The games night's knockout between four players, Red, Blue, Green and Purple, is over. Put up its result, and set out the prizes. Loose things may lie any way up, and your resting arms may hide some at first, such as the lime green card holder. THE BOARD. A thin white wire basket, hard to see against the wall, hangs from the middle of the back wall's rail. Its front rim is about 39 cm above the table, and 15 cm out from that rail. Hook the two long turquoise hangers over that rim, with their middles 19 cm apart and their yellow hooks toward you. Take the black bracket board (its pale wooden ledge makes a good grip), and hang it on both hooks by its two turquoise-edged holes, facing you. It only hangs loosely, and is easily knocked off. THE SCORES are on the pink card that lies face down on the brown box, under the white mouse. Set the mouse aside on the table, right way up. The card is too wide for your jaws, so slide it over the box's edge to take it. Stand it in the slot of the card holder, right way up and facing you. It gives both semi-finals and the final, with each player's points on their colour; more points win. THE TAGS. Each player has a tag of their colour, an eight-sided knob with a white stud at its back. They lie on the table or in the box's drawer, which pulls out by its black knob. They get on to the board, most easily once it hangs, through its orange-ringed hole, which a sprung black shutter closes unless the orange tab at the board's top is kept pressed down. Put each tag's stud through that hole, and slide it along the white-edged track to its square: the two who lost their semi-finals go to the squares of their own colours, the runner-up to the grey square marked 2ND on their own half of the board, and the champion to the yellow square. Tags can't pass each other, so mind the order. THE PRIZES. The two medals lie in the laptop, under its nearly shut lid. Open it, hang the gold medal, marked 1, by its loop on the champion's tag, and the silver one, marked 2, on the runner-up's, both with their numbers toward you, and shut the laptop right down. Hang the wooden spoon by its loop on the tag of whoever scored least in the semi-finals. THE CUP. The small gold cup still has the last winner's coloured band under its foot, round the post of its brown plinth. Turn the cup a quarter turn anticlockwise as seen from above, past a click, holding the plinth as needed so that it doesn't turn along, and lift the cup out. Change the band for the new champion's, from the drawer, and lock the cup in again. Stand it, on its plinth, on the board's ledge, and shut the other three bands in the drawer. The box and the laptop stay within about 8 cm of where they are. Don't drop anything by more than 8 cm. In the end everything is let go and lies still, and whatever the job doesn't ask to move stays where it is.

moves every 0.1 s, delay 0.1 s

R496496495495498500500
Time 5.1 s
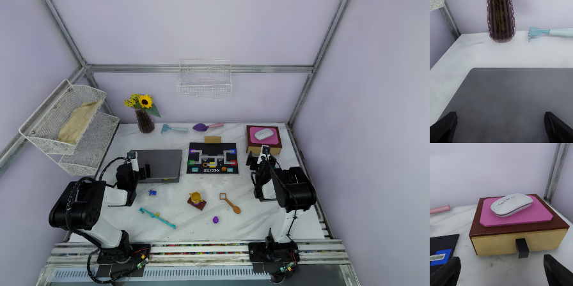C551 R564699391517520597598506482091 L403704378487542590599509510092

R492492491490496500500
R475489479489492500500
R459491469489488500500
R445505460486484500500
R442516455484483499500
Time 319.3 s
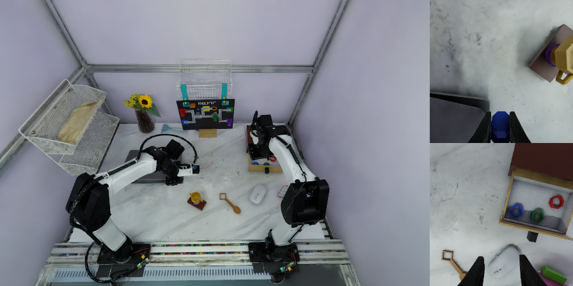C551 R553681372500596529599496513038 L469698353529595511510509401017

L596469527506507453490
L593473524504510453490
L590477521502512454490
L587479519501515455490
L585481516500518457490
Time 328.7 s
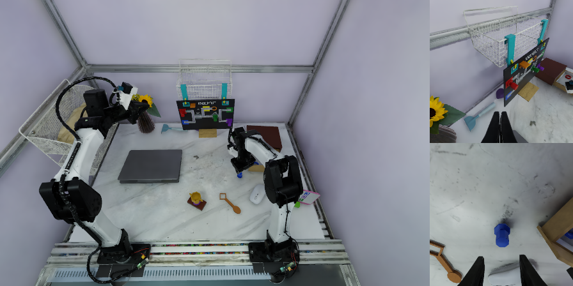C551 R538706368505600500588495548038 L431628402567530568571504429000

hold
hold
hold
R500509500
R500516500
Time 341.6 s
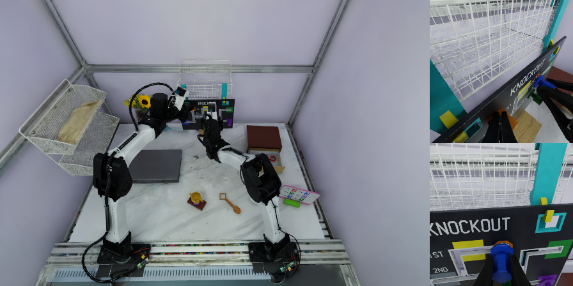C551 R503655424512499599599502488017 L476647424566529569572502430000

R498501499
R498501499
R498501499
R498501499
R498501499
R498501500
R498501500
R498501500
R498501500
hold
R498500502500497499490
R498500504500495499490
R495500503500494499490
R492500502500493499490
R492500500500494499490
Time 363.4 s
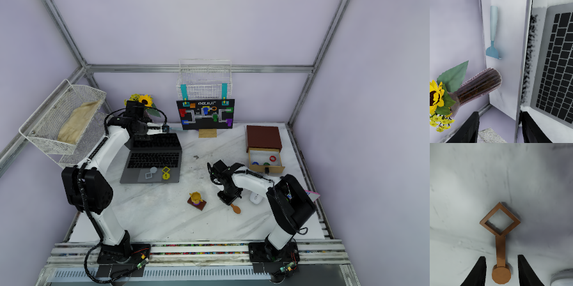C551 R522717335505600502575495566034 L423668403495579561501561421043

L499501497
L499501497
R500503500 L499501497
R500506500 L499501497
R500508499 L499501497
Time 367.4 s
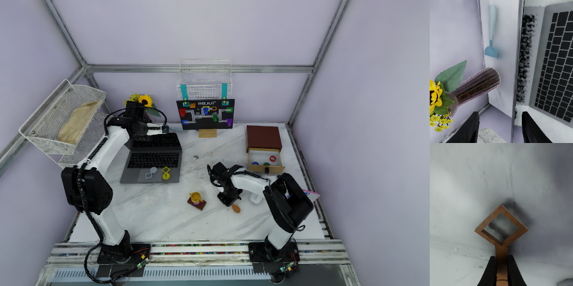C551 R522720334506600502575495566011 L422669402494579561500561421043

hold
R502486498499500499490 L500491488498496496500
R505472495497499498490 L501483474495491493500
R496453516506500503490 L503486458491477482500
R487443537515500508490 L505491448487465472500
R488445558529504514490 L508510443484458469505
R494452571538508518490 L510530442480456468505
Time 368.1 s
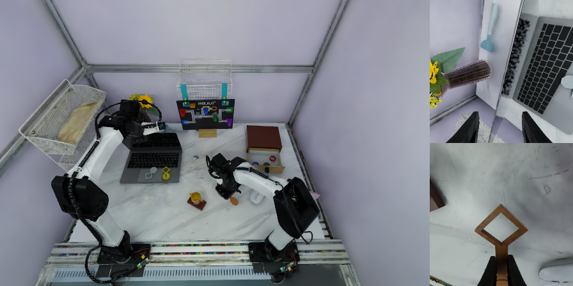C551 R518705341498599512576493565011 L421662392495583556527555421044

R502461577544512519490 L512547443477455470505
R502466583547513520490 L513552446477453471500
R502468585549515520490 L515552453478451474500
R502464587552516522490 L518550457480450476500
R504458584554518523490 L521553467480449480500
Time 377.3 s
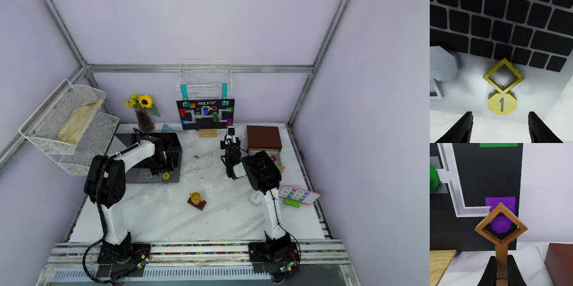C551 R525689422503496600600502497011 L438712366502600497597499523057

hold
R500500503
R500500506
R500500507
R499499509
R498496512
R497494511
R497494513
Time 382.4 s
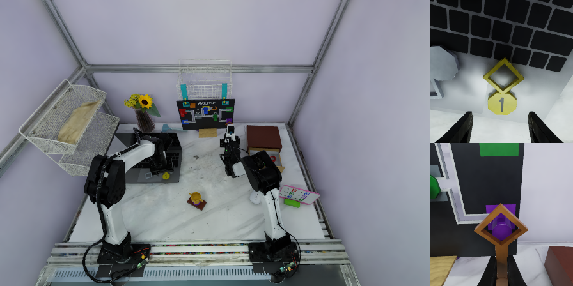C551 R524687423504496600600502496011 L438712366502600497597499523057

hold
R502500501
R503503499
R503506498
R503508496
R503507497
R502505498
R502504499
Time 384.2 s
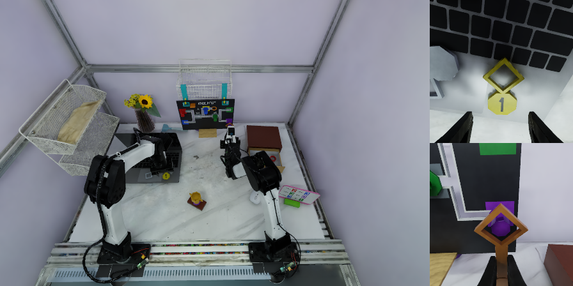C551 R525688422504496600600502496011 L438712366502600497597499523057

R501502501
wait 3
R500500503
R500500506
R500500507
R499498510
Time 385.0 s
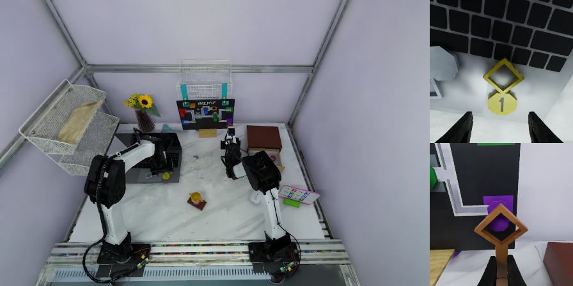C551 R525690422504497600600502496011 L438712366502600497597499523057

R498495512
R498494511
R498495511
R500500500
hold
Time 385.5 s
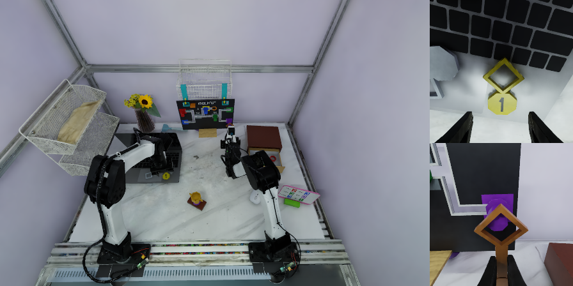C551 R525690424504496600600502496011 L438712366502600497597499523057

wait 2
R500499498
R499497495
R498495493
R498493494
R498489496
R498486498
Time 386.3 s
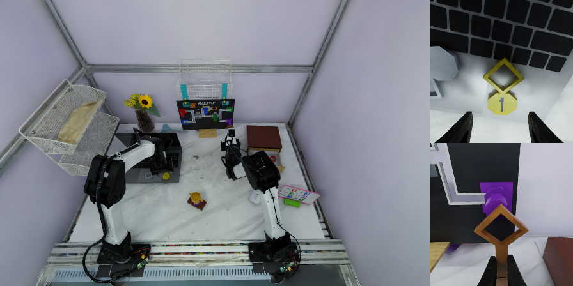C551 R526693422504499600600501496011 L438712366502600497597499523057

R498485498
R498485499503500501490
R498485499503500501490
R498485498
R498486499
R498488499
R499493499
R500498500
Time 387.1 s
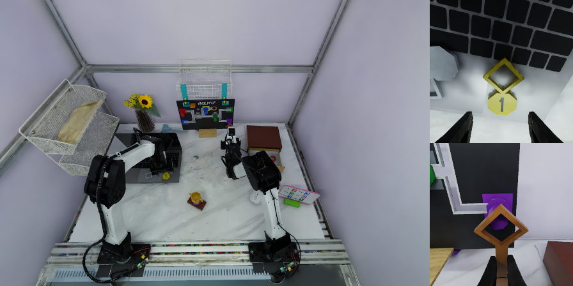C551 R525690422503497600600502497011 L438712366502600497597499523057

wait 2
R500499500
R499499500
R499499501
R498498501
R498498502
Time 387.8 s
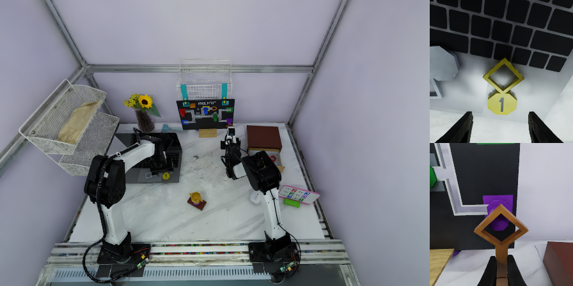C551 R525689422504496600600502496011 L438712366502600497597499523057

R498498503
R499498504
R499498505
R498498506
R498498507
R499499507
R499501505
R499503505
R499503505
R499503505
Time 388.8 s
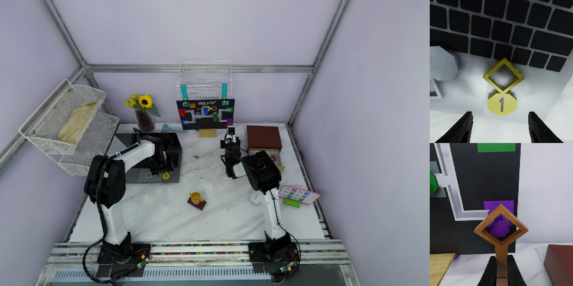C551 R525688423504495600600503496011 L438712366502600497597499523057

R500504504
R500506502
R500507501
R499507501
R499507501
R499507501
R500506501
R500506501
R500506501
R499506501
R500507498
R501508496
R501508496
R501508496
R501508496
R502508496
R502508496
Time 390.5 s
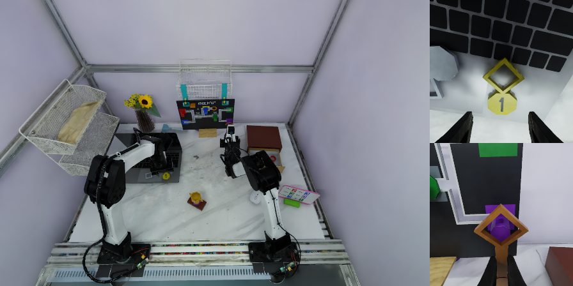C551 R524688423504495600600503496011 L438712366502600497597499523057

R501506497
R500500498
R500496499
R500495499
R500495499
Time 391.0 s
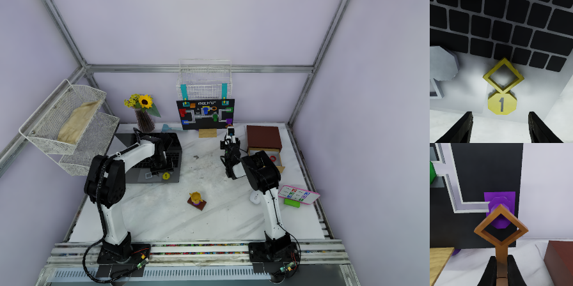C551 R525691422504498600600501496011 L438712366502600497597499523057

R500495499
R500494500
R500494500
R500495500
R500496500
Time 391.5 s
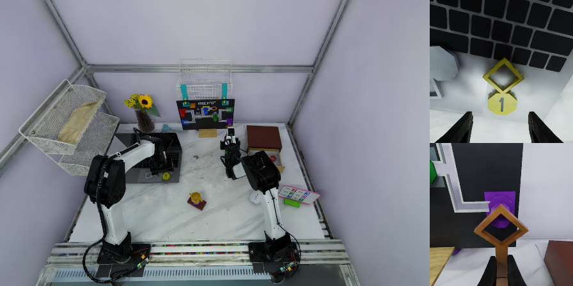C551 R525690422504497600600502496011 L438712366502600497597499523057

R500496500
R500497500
R500497500
R500498500
R500498500
R500498500
R500498500
R500498500
R500498500
R500498500
R500496499
R500494498
R500494498
R501494498
R501494499
R501495499
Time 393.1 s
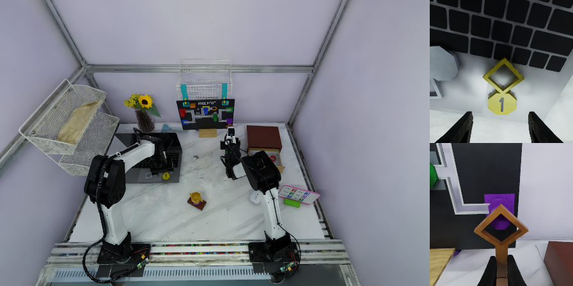C551 R525690422504497600600502496011 L438712366502600497597499523057

R501496499
R501496499
R501496499
R500498500
R500500500
R500503500
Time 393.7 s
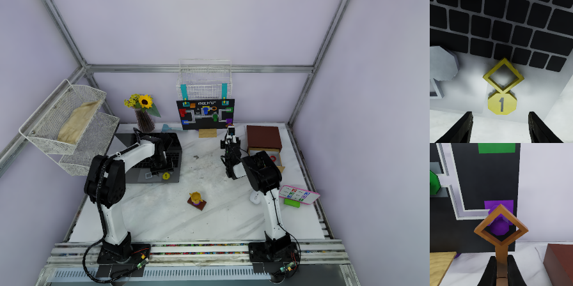C551 R525688422504496600600502496011 L438712366502600497597499523057

R501503500
R500503500
R500502500
hold
hold
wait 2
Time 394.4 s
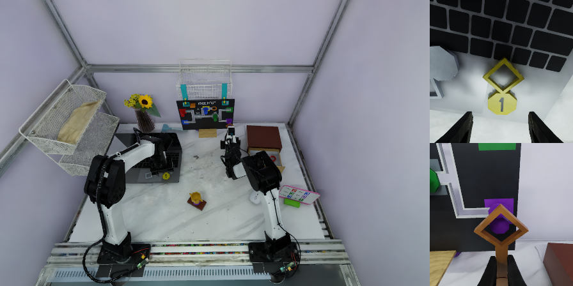C551 R525689422504497600600502496011 L438712366502600497597499523057

hold
hold
R500501500
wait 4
R500501501
R499501502
R499500503
R499500504
R499500505
R499500506
R499500507
R498499507
R498499507
R499501506
R499502506
R499502505
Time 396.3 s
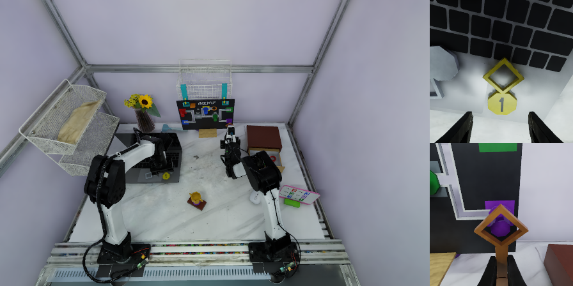C551 R525688422504496600600502496011 L438712366502600497597499523057

R499502505
R499503504
R500506503
R500508502
R500508502
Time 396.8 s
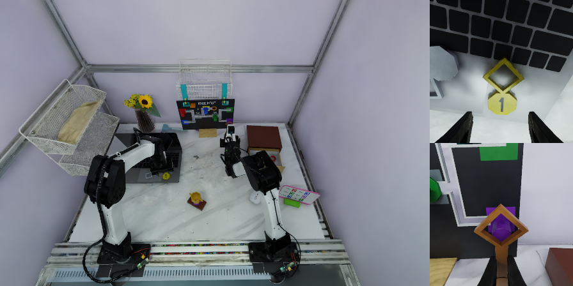C551 R524686423504495600600503496011 L438712366502600497597499523057

R500507502
R500507501
R500507501
R500507501
R501508499
R502509496
R502509496
R501509496
R501509496
R502509496
R502509496
R502509496
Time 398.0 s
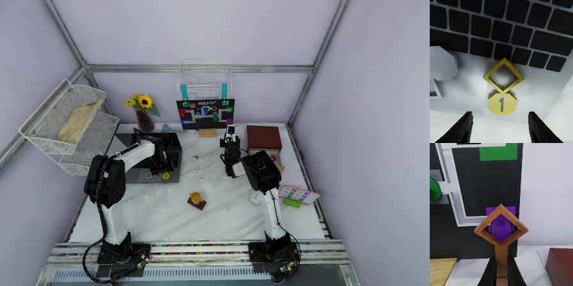C551 R524687423504494600600503496011 L438712366502600497597499523057

R501508497
R500504498
hold
hold
hold
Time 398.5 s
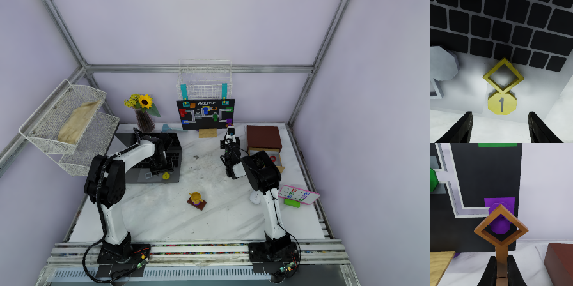C551 R525689422504497600600502497011 L438712366502600497597499523057

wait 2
R500499500
R500499501
R500499502
R500498503
R500498503
R500499504
R500498505
R500498505
R500497505
R500495505
R500494505
R500495504
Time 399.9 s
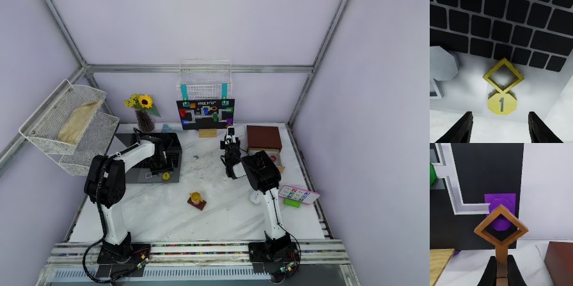C551 R525690423504497600600502496011 L438712366502600497597499523057

R500497503
hold
hold
hold
hold
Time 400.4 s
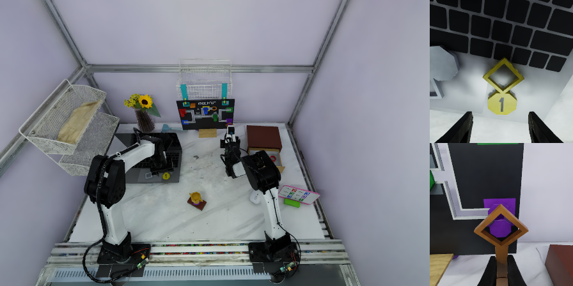C551 R525689424504496600600502496011 L438712366502600497597499523057

hold
R500499502
R500500505
R500500507
R500501508
R499502507
R499502507
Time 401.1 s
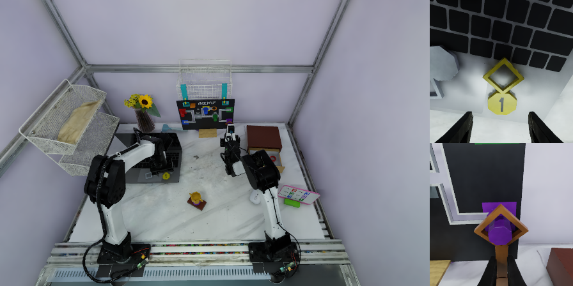C551 R525688426504496600600502496011 L438712366502600497597499523057

R499501507
R500499507
R501499505
R500500502
R500502500
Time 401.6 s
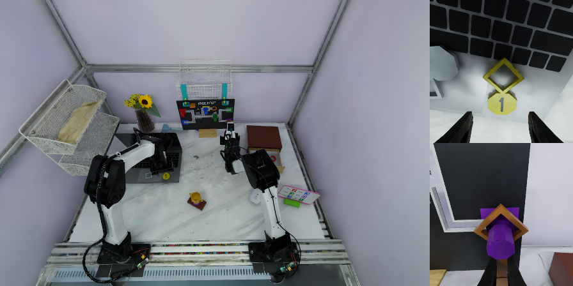C551 R525688429504496600600502496011 L438712366502600497597499523057

R500502500
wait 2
R500504500
R500507500
R500509500
R500506500
R501504499
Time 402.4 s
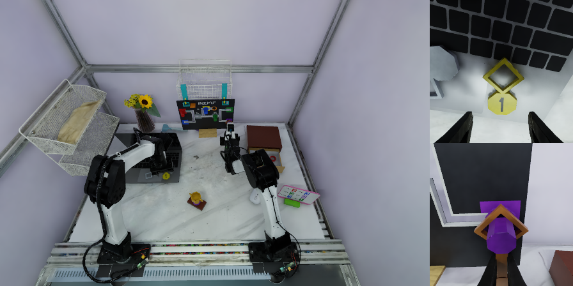C551 R525690429504496600600502497011 L438712366502600497597499523057

R501504499
R500504499
R501504499
R501504499
R501504499
R500504499
R500504499
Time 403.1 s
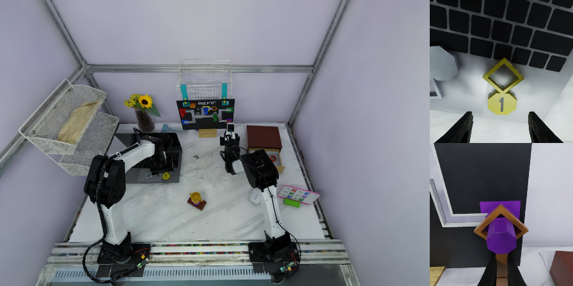C551 R524689429504495600600502497011 L438712366502600497597499523057

R501504499
R501504499
R500504499
R500504499
R501504499
R500504499
R500504499
R500504499
R500504500
R500504500
R500504500
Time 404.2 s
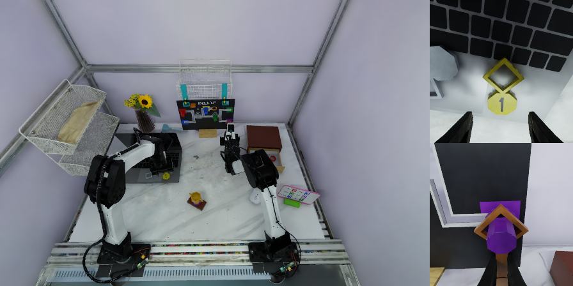C551 R525690429504495600600502497011 L438712366502600497597499523057

R500503500
R500503500
R500504500
R500503500
R500503500
R500501500
R500499500
R500497500
R500496500
R500496500
R500496500
R501496500
R500496500
R500496500
R500496500
R500496500
R500496499
R500496499
R500496499
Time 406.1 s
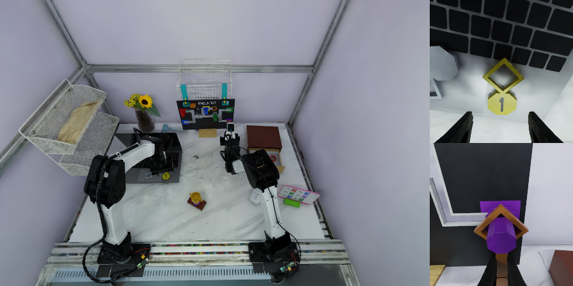C551 R525690429504497600600501497011 L438712366502600497597499523057

R500496500
R500496500
R500496500
R500497500
R500497500
R500497500
R500496500
R500496500
R500497500
R500497500
R500497500
R500497500
R500497500
R500497500
R500497500
R500500500
R501503500
R501504500
R500504500
R501504500
R501504500
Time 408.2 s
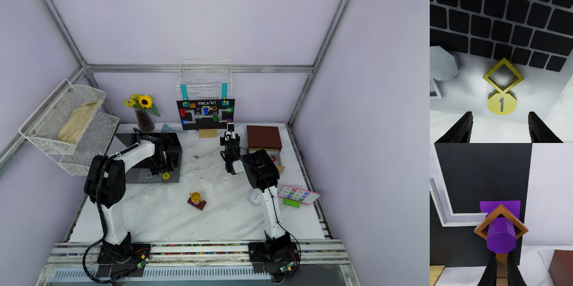C551 R525690429503497600600502497011 L438712366502600497597499523057

R500504500
R500504501
R500504501
R500504501
R500504501
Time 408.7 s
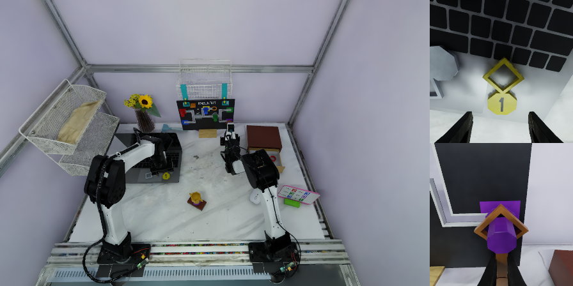C551 R525689428503496600600502497011 L438712366502600497597499523057

R500504501
R500504501
R500503501
R500503501
R500503501
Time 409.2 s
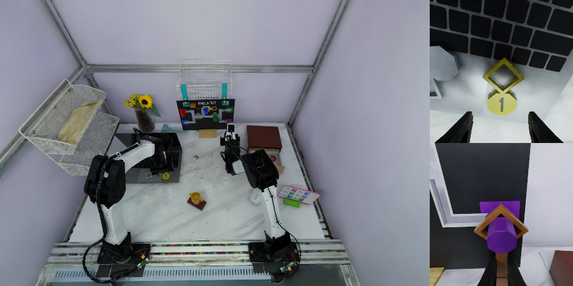C551 R525689428503495600600502497011 L438712366502600497597499523057

R500503501
R500503501
R500503501
R500503501
R500503501
R500503500
R500503500
R501503500
R500503500
R500503500
R500503500
R500503500
R500501500
R500499500
R500497500
R501496500
R501496500
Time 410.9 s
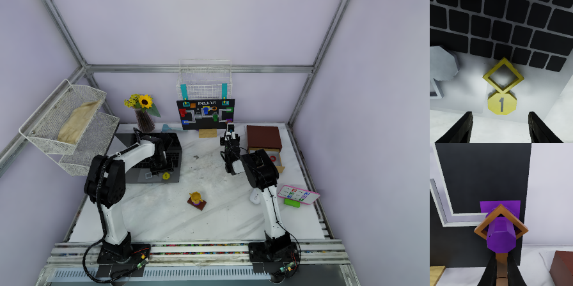C551 R525690429503495600600502497011 L438712366502600497597499523057

R500496500
R500496500
R500496499
R500496499
R501496499
R500496499
R500496499
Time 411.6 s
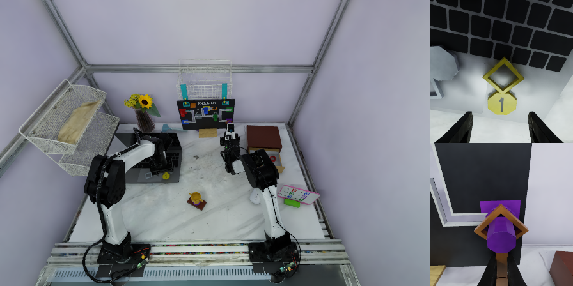C551 R525690429503496600600502497011 L438712366502600497597499523057

R500496499
R500496499
R500496499
R500496499
R500491499503500501490
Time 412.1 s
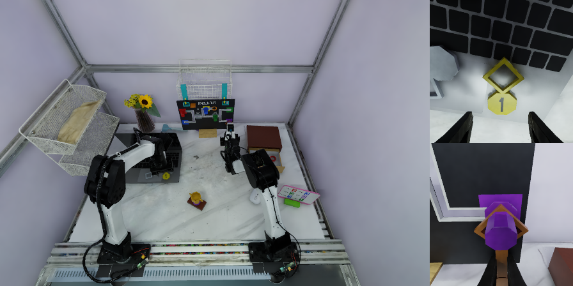C551 R525691429504499600600501496011 L438712366502600497597499523057

R500491499503500501490
R500492499503500501490
R500492499503500501490
R500492499503500501490
R500492500503500501490
R500492500503500501490
R500492500
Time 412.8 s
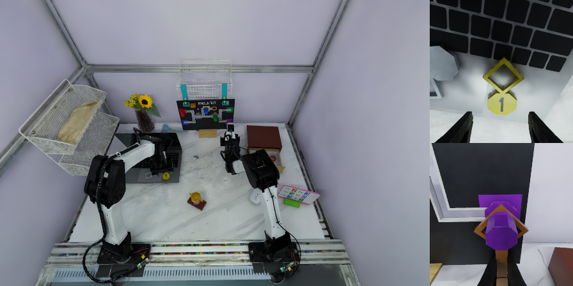C551 R525691429503499600600501497011 L438712366502600497597499523057

R500492500
R500492500
R500493500
R500494500
R499496500
R499497501
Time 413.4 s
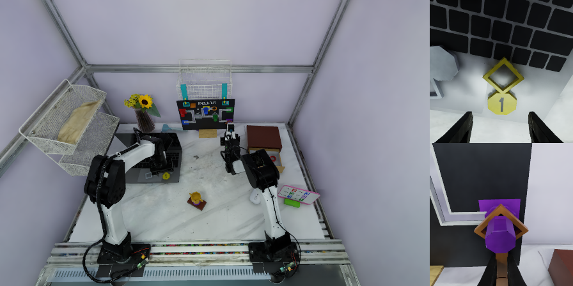C551 R525690429503497600600502497011 L438712366502600497597499523057

R500501500
R500504500
R500507500
R500508500
R500510500
